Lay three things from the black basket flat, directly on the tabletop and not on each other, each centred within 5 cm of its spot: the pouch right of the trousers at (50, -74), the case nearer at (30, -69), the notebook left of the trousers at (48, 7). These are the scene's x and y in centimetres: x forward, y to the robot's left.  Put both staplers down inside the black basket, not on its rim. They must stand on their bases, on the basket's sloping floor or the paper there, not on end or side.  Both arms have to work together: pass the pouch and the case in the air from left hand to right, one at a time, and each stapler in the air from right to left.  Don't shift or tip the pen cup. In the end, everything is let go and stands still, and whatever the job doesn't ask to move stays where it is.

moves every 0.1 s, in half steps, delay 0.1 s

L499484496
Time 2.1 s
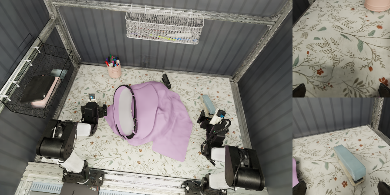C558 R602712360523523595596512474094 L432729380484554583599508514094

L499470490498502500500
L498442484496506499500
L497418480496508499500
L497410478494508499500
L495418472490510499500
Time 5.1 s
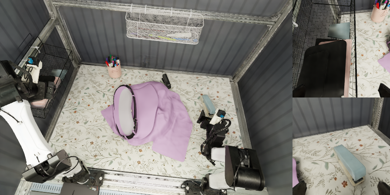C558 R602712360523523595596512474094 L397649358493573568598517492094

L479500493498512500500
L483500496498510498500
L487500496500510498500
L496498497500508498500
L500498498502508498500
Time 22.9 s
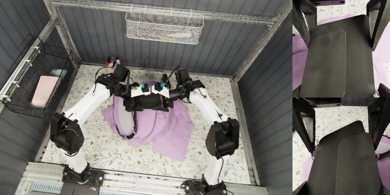C558 R517688364415553499500502600084 L504688363569573502500503400093

R537502505502514502500 L450442500502488498500
R561508504500522502500 L429438497500478498500
R582514510496530502500 L425434493502474498500
R589518515496534501500 L420440490500468498500
R587522515496534501500 L420454490496466499500
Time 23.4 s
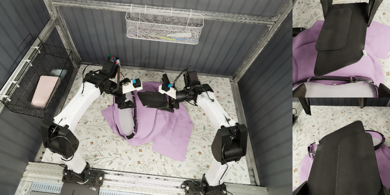C558 R529687365415551512514499599084 L491677364569572513512506401093

R582522514496534501500 L418468490492462499500
R584524514496534501500 L418476490490462499500
R587524515496536499500 L418476492490462499500
R589526517496536499500 L418472492492462499500
R589526517498536498500 L418472490492462499500
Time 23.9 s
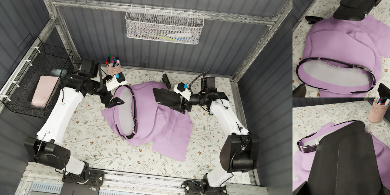C558 R546687366418549530534500594084 L475669363564571528535504407093

R589528515496536497500 L418472490492460499500
R591530515496536497500 L416472490492460499500
R591530517496538497500 L416470492494462499500
R591532515496538497500 L416468492496462499500
R593532515496538497500 L418464492496462499500
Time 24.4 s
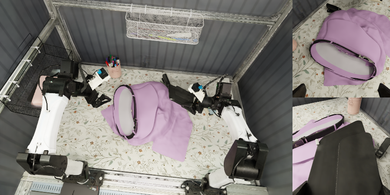C558 R564689368427549547554500584084 L457663361556572541558501418093

R593532515496538497500 L418464490498462498494
R595534516496538499500 L418464490498462498494
R593536515496538499500 L416468490498460498489
R593538515496538499500 L416470490496460499490
R593538515498538496500 L416472490496462497494
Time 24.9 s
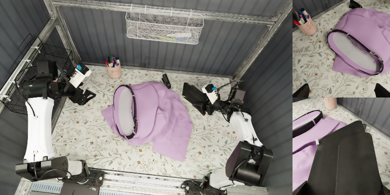C558 R581692370439549562571501570084 L440657360544573553577500436079

R595536514498538496500 L416474490498462496500
R597538514498538496500 L416478492496462497500
R597540514498538498500 L419482494496462497500
R597546514498538498500 L417484496496464497500
R597552514496538499500 L413492499494464497500
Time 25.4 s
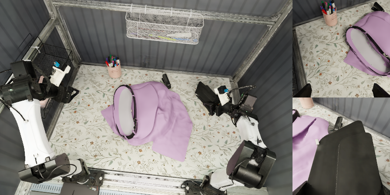C558 R599694372453548575585500553084 L422651358529572563591500458078

R597556516494538501500 L409500499492468497500
R599564516494538501500 L409506501492472497500
R598568514492540501500 L411512501492480497500
R598568512492540501500 L413516501494486497500
R598568512494540501500 L415524501494494499500
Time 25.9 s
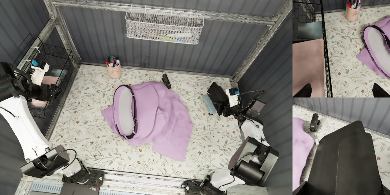C558 R615700373469547583594500535084 L403652357516575564597498478078

R598568512496540501500 L422526502494500499500
R594578510496538501500 L442522505496506497500
R590584511496536501500 L459516507498510496500
R580594508496532499500 L481510506501510496500
R569600505496528499500 L495502505503508496500
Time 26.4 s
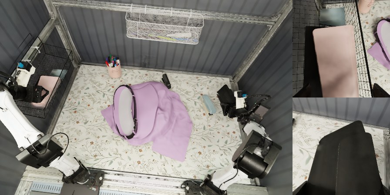C558 R630709375484548587599502517084 L390656356515579560598497479078

R551606502496522499500 L502500504503506496500
R536606501498518498500 L503498506503504496500
R526582499499514496500 L501498506503502496500
R522574499499512496500 L501498506503502496500
R520564499501510494500 L499500506
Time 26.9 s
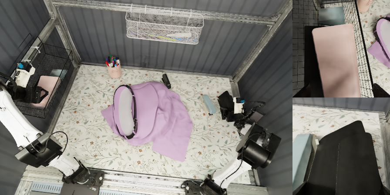C558 R634724375489549587599503511084 L391656356517578560597497477078

R520566497499510496500 L499500506
R515570494496510499500 L499502504
R513564492496510499500
R513556492496510499500
R513554490496508499500
